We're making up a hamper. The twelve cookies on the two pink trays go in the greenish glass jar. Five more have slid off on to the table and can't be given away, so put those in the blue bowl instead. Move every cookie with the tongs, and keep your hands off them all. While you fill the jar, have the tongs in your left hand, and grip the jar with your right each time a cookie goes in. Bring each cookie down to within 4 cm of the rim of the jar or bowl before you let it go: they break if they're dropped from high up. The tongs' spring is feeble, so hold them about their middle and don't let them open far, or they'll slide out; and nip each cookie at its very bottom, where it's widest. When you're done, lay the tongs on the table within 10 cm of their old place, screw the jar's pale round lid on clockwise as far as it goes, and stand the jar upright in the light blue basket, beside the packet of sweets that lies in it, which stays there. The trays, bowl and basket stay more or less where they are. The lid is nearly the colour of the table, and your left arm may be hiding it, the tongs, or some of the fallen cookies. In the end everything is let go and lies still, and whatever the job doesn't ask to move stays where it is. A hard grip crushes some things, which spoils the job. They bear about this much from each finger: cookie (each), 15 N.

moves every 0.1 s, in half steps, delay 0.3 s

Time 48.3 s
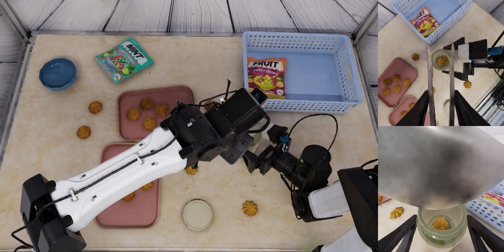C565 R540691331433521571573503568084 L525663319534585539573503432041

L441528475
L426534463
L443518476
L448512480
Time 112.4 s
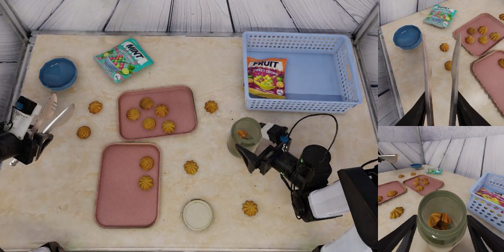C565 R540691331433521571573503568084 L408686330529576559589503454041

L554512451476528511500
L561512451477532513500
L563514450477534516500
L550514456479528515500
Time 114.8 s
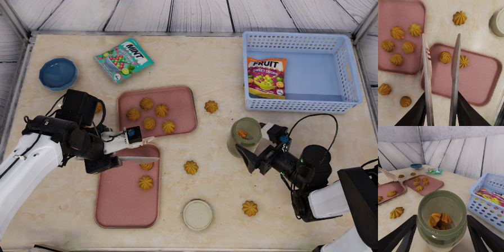C565 R540691331433521571573503568084 L455692317532593516529506405041

L485534471484498509500
L485532471482498510500
L484532470482498510500
L485528471484498509500
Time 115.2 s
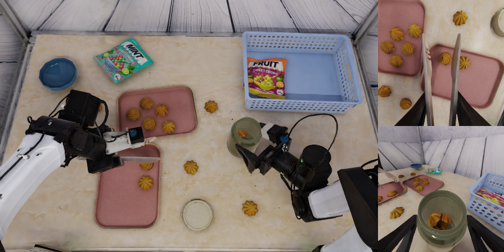C565 R540691331433521571573503568084 L455693318532593516529507404041

L489518476487498506500
L493508486493498505500
L498502494
hold
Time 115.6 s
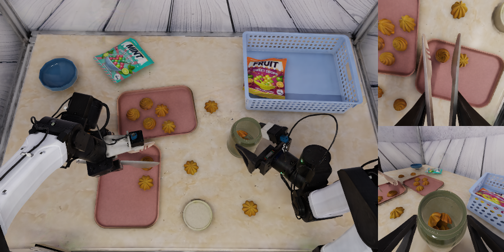C565 R540691331433521571573503568084 L454696315529595511529503404041

hold
hold
hold
hold
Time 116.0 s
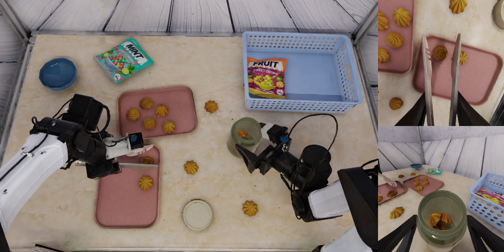C565 R540691331433521571573503568084 L453697314528596510530501405041

L504510502
L506520505503500501500
L506520505
L505520511
L505516514506500498500
L503516515506500498500
L502512511
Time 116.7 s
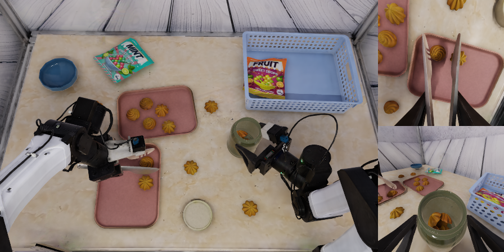C565 R540691331433521571573503568084 L454699313527596508530500404041

L503512512
L502514511
L502516511
L501510509
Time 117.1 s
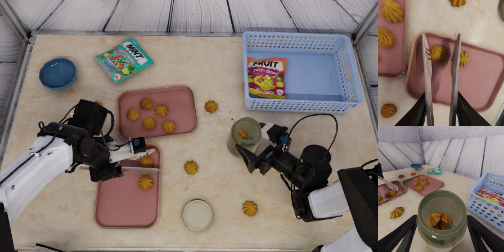C565 R540691331433521571573503568084 L454702313527596509530500404041

L502504511
L502500511
L501500509
L501500509
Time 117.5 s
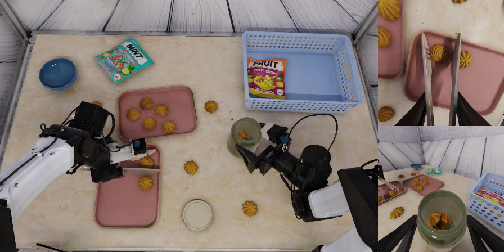C565 R540691331433521571573503568084 L454704313527596509530501404041

L501500509
L502500506
L501500504
hold
hold
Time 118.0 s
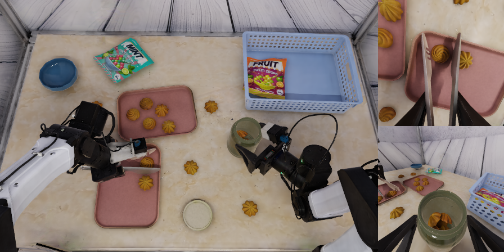C565 R540691331433521571573503568084 L454704314527596510530502404041

hold
hold
hold
L500500500500500500495
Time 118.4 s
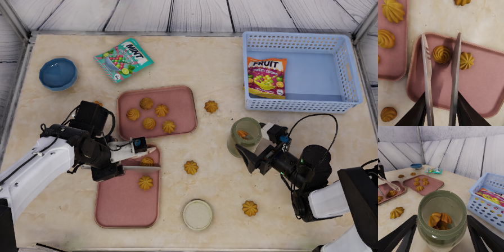C565 R540691331433521571573503568084 L454704315528595511530502405041

L500500500500500500495
L500500500500500500494
L500500500500500500494
L500500500500500500494
L500500500500500500494
L500500500500500500495
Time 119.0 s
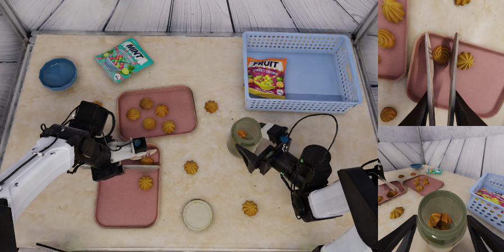C565 R540691331433521571573503568084 L454704315528595511530502405035

L500500500500500500495
L500500500500500500507
hold
hold
hold
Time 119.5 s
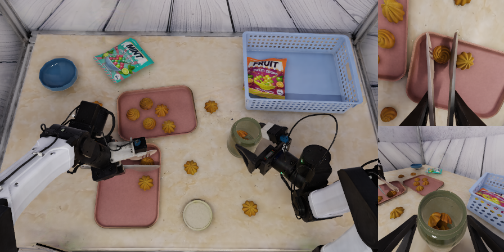C565 R540691331433521571573503568084 L454704315528595511530502405034

L502478499
L502454499
L517416500501494497500
L532378505505488494500
L566368504508476487500
L586378495508466483500
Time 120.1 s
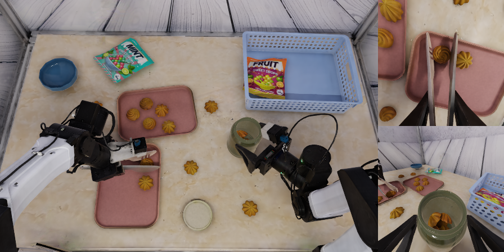C565 R540691331433521571573503568084 L454702314527596509530501405034

L590410487503460483500
L584430491503456483500
L573440504506456484500
L575440514513454484500
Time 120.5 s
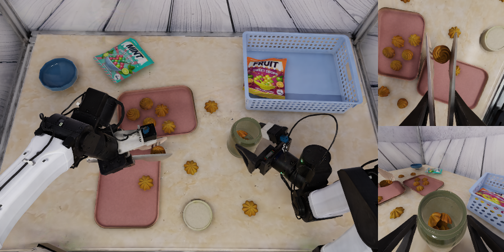C565 R540691331433521571573503568084 L465686314532593516536503407034

L585436525518454480500
L585434529521456481500
L588432537521462481500
L590436543519466482500
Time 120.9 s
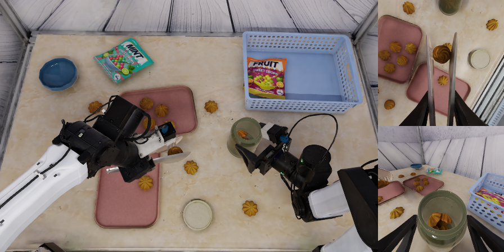C565 R540691331433521571573503568084 L478682310532593519551500414034

L593442543516470484500
L594448542514476488500
L594448542513482491500
L591448542512486492500
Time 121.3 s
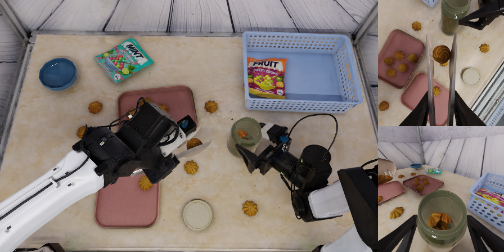C565 R540691331433521571573503568084 L491676311534590528562501421034

L588456537510490493500
L587462532508492494500
L582468528508492497500
L559474523508492497500
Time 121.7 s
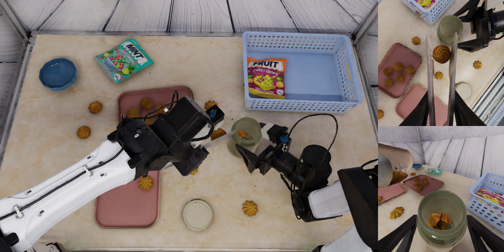C565 R540691331433521571573503568084 L506672315535588532566501425034

L546480522508492497500
L538486520508492497500
L542486522508494497500
L542488519508496494500
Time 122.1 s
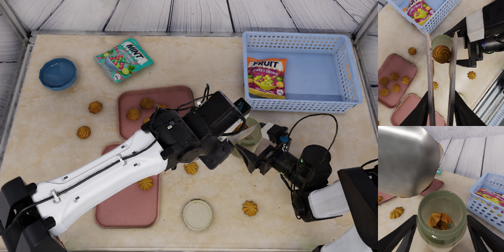C565 R540691331433521571573503568084 L518671317535588532566501425034

L537484518508496494500
L530480519508496494500
L528480520510496493500
L521486517509496496500
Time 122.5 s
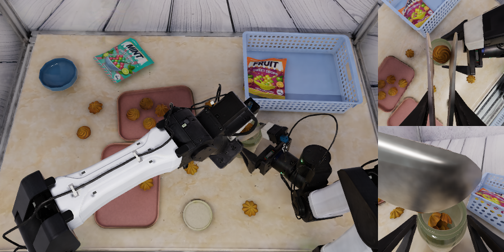C565 R540691331433521571573503568084 L523673318534589532567501426034

L520490515509496496500
L521494517508496494500
L521490517510496493500
L520484518512496492500
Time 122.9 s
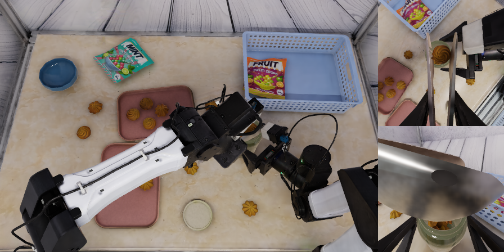C565 R540691331433521571573503568084 L525674319534589532567501426034

L518482516512496492500
L516482516510496493500
L515484514508496494500
L513484515508496494500
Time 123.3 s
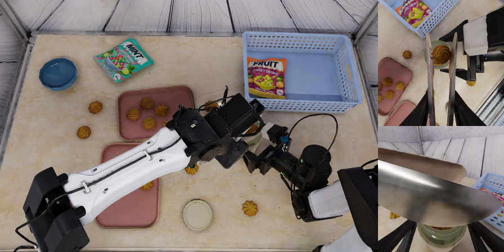C565 R540691331433521571573503568084 L526675319533589532567501426034

L512486514508496494500
L511486512507498495500
L508488509
L505490504
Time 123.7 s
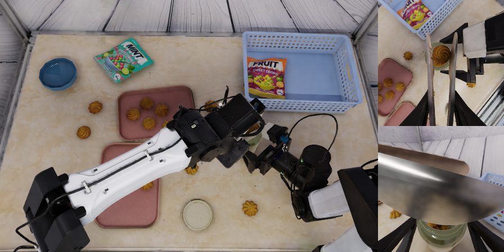C565 R540691331433521571573503568084 L527675320534588534568502427034

L504492502
hold
hold
hold
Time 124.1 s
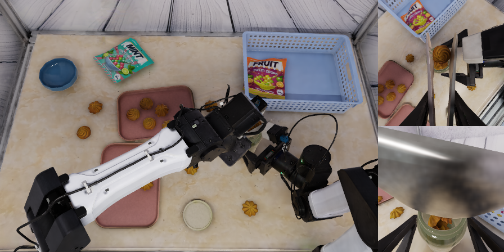C565 R540691331433521571573503568084 L528673321535587536569503427034

L499502498
hold
hold
L498502497
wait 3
L492502503
L487502506
L484502509
L485502506
L485502506
L485502506
L486502505
L486502505
L488502503
L489502502
L493498500
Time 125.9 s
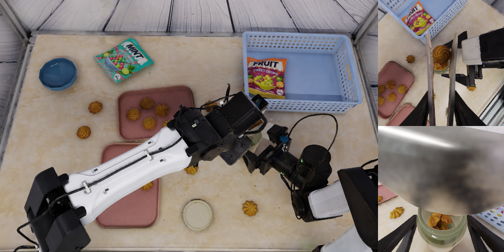C565 R540691331433521571573503568084 L528673322535586536568503427034

L496492498
L501488497
L502486499
L501486502
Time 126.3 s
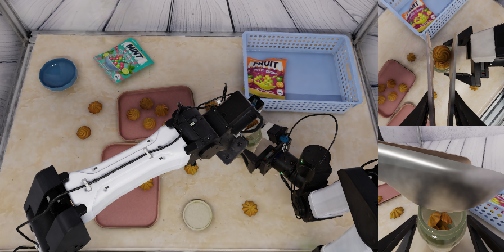C565 R540691331433521571573503568084 L526675322534587535569503427034

L501490502
L501496502
hold
hold
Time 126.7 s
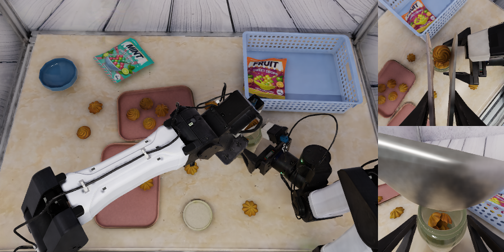C565 R540691331433521571573503568084 L526674322535587536568503427034

L501500502500500500514
L501500502500500500506
hold
hold
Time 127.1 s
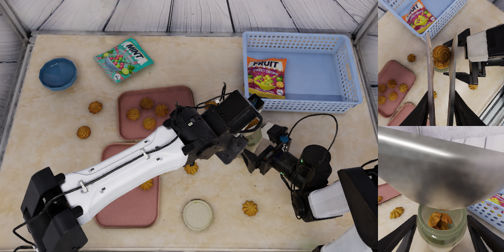C565 R540691331433521571573503568084 L526673322535587536568503427036

hold
hold
hold
L486482500
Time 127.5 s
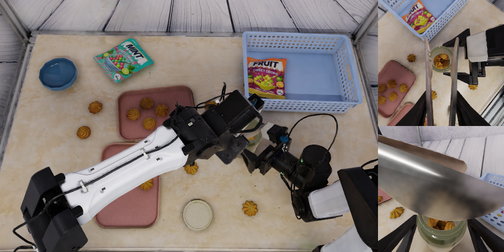C565 R540691331433521571573503568084 L526673322535587536568503427040

L470462501
L443464491
L422470478
L410488464
